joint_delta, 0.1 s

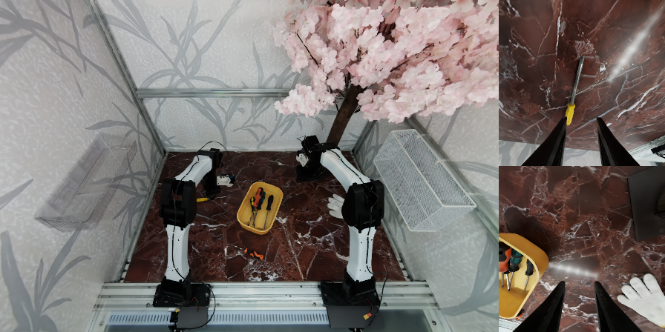R joints 13 123 111 -67 -5 3, 445 -190 122, 15 13 -98, 20 -98 -10, 39. L joints -11 126 105 -73 -6 56, 405 242 67, -6 10 -99, -92 -38 2, 42. Camera -115 59 900, 64 0 -77, 0 -100 0

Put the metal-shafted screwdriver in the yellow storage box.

R500500500500500500501 L521482483513486593501
